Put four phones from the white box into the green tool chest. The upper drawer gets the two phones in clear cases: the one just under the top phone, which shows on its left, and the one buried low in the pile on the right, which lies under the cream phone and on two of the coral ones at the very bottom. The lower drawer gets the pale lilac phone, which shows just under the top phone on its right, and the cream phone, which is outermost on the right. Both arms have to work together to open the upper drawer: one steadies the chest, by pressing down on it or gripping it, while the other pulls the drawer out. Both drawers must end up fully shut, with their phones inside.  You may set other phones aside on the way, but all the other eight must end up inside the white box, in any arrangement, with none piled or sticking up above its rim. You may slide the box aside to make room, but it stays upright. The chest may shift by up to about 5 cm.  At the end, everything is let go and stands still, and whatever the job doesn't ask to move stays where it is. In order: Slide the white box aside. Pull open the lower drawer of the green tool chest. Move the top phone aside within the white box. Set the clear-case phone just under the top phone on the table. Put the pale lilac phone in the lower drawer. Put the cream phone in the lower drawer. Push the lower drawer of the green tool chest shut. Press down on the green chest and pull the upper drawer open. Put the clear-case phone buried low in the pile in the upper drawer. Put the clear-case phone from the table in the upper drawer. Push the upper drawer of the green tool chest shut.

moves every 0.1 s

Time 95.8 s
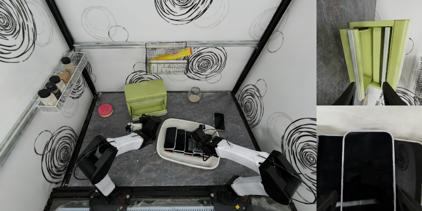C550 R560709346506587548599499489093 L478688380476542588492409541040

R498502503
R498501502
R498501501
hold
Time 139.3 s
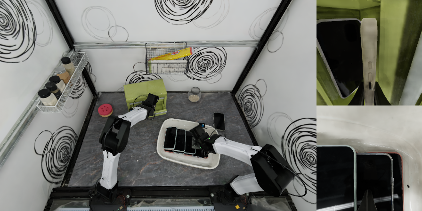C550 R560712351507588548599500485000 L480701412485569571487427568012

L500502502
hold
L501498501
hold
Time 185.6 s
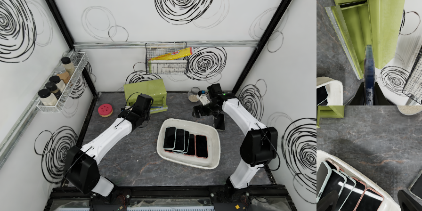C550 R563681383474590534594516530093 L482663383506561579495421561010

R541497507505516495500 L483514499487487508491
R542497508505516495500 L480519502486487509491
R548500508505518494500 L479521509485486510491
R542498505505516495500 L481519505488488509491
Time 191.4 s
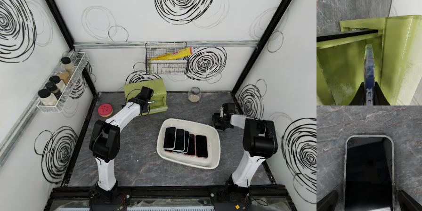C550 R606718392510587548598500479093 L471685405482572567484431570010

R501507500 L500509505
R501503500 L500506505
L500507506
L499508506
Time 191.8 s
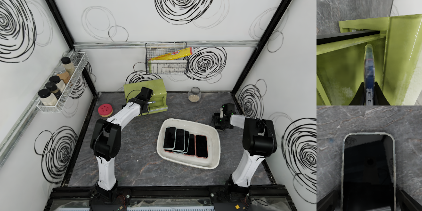C550 R606719392510588547598500478093 L471687406482572567484431571010

L500508506
L501504505
L501501503
L502499502
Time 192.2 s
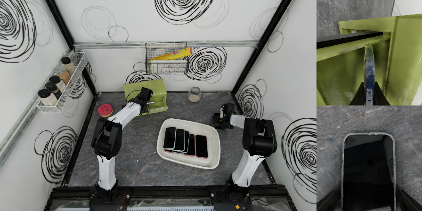C550 R606719392510588547598500478093 L470689407482573566484431571010

L502498501
L501499501
hold
hold
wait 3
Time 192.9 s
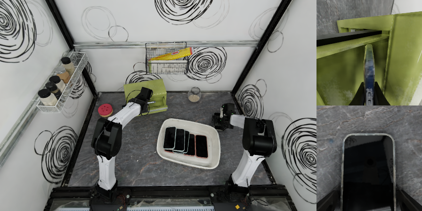C550 R606719392510588547598500478093 L471689408483572567484431571010

R500501499500500500463 L500500500500500500514
R500501499500500500463 L500500500500500500510
R500501499500500500480 L500500500500500500508
R499501499500500500481 L500501498
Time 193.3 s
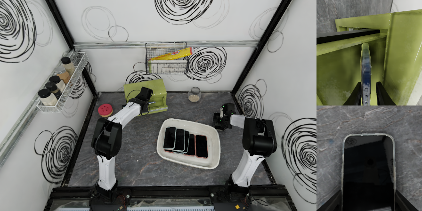C550 R606719392510588547598500478076 L471688408483572568484430570020

R499501499500499500481 L500502498
R500501499500499500481 L500502498
R500486499 L501497492
R499471499 L502491487
R499456499 L503486483
R499443499 L502482479
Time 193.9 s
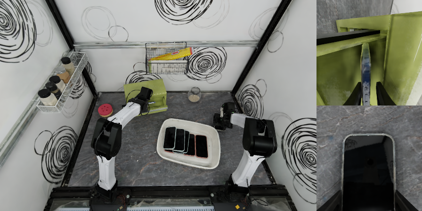C550 R606717390510590543598500478076 L471687407483572567484431570020

R499433502504500500490 L502478477
R497418505506499500490 L505467467500500501500
R495409503506498500490 L507459457499502503500
R495428501506498500490 L504470462498501504500
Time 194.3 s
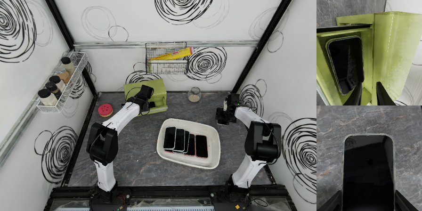C550 R606699391510590543598500478076 L474675401486569571484428568020

R482446496504494501490 L502480461498503503500
R468464491502489503490 L499492462499504502500
R455469491501485504490 L500495457500506501500
R464467498504487503490 L502497466500505501500
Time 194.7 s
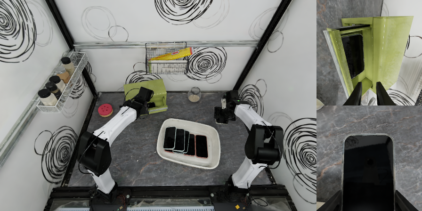C550 R599695388506592539599500485076 L474669392488568573486426566020

R463463501507487504490 L505497473502508501500
R461462503508486505490 L506503477503511501500
R453463501508484506490 L507510472503514502500
R459465502508485506490 L508507478503512501500
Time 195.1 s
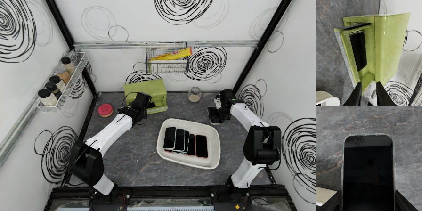C550 R588693386498593538600503497076 L474668385494564576492424564020

R458465502508485507490 L510502481505513500505
R457465501507485507490 L510503482506514499505
R451465501507483508490 L510507477506516500500
R457467501507485507490 L509505481505513500500
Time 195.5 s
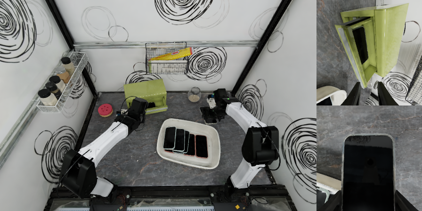C550 R576690385490593536599507510076 L475668380503559581498419559024

R457469500506485508490 L510503483506514500506
R456472499505485508490 L511504482506514500506
R449472499505483509490 L510508478506516500500
R456475500505485508490 L509506482505513500500
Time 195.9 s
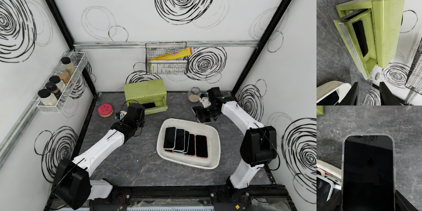C550 R565687383482592535597511523076 L477668376513554583504416554030

R456478498504485508490 L510504482506514499508
R456481497502485508490 L510505482507515499508
R449480497502483509490 L509508478507516500500
R456480498503485509490 L508506482505513500500
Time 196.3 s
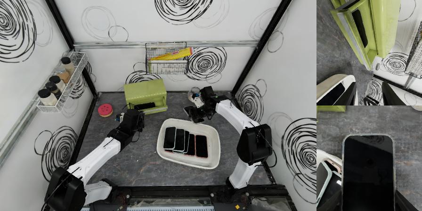C550 R553686382474592531592514535076 L479668371524548585509412547037

R456479497503484509490 L508504483506513500508
R455479496502484509490 L507504482507513500508
R448478496502482510490 L506508478507515500505
R455479496502485509490 L506507483505512500500
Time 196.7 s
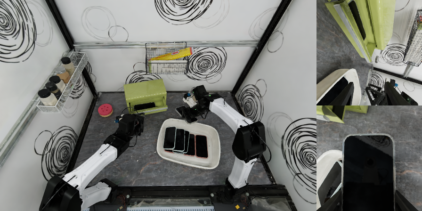C550 R542685381467591526586518547076 L480668366533541585513409539045

R455479493501484509490 L506505486505511500507
R454479493501484510490 L507505487504511500507
R448478493501482510490 L505508484504511500500
R456479492501485510490 L504508486503509500500
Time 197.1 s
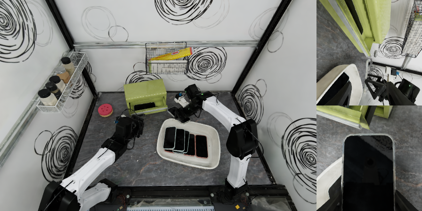C550 R530684380461590520579522558076 L481668364540537584515407534052

R456479491500484510490 L504507490502507500500
R455478490500484510490 L504507493501505500500
R449478491500482511490 L503508494500503500500
R453478491501483511490 L502510494
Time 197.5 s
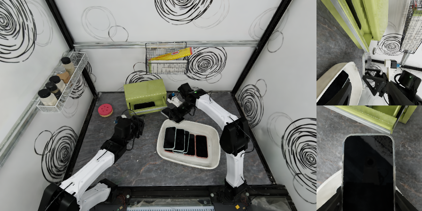C550 R520683378457590512572525565076 L481667363543535583516406531052

R447477488501481513490 L501510494
R449476488501482512490 L502508495
R448475488500481512490 L502503497
R458477488499485511490 L501501499
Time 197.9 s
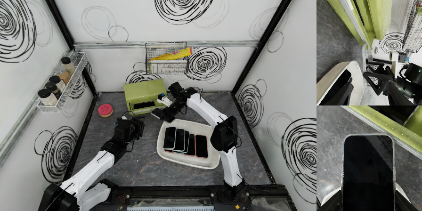C550 R506682377451587505559529575076 L481669362544536582517407532052

R461476479499487510490 L504503505
R467475473499489509490 L506506510
R469472471499491508490 L508508513
R474474478499492508490 L509509517
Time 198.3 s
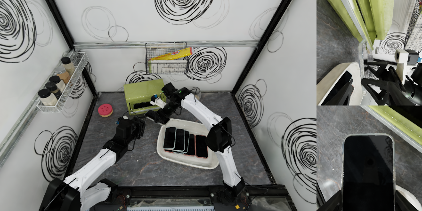C550 R498679372449586501552530580076 L482672364544537582517407532052

R483478485499495508490 L509505518
R491483492498497507490 L509502518
R493485493498498507490 L508495514
R493485493498498507490 L507491514503500499500
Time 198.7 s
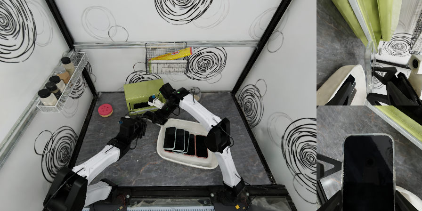C550 R496678370448586499550531581076 L484676367544539581518408534052

R493484494499498507490 L507489513503500499500
R494485495499498506490 L508492514
R495486496500498505490 L508495513
R497488498501499504490 L508496513
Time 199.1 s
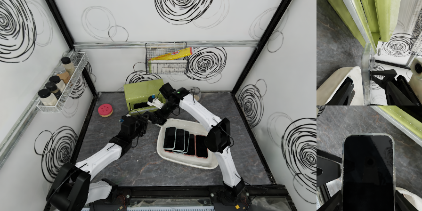C550 R495677369445584496548535581076 L485677370544538581518407534052

R498489499 L508495512
R499491500 L507493510
R500491501 L505492508
R500492501 L505491506
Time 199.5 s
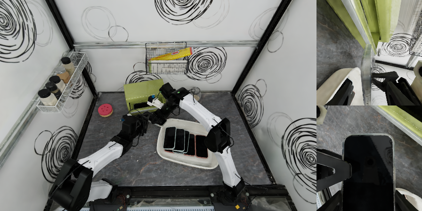C550 R495677368445583496547536581076 L486677371544538581518407533052

R500492501 L505492506
R500492501 L504493506
R500495501 L504493505
R500498501 L503495504
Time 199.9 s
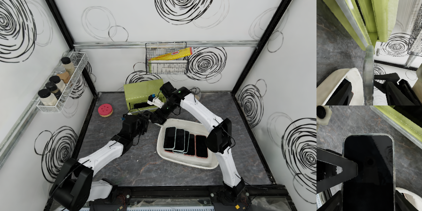C550 R495674368444582497547535581076 L487675372545536582517407532052

L502498502
R500502501
R500503501
R501503501
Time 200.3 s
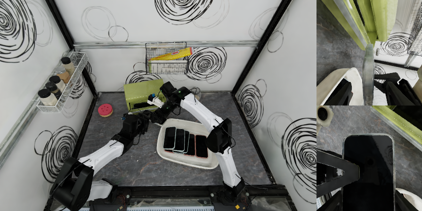C550 R494674368443582498546535582076 L487675372545536582517407532052

R501503501
R501503500
R501503500
R501503500
R501503500
R501503500 L499500500500499500460
R501503500 L499500500500499500460
R501503500 L500500500500499500467
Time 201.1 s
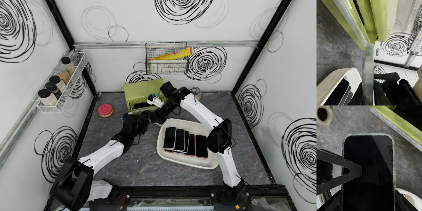C550 R494674368443582498546535582076 L487675372545536582518407532012

R501502500 L499500500500500499487
R501502500 L499500500500500499490
R501502500 L500500500500500499490
R501502500 L500500500500500499490
R501502500499500499519
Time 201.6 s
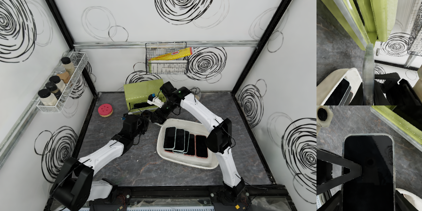C550 R494674368443582498547535581077 L487675372545536582518407532011

R501502500499500499519
R500502500499500499515
R501502500 L500498500
R501502500 L500497500
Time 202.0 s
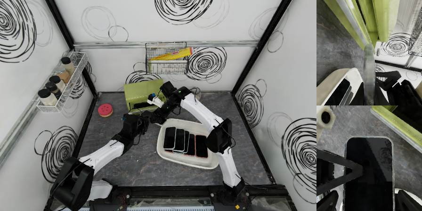C550 R494673369443582498546534582093 L487676372544537581517407533010

R501504499 L500497500
R510494498 L500497500
R520484498499501498500 L500497500
R532482495500504497500 L500497500
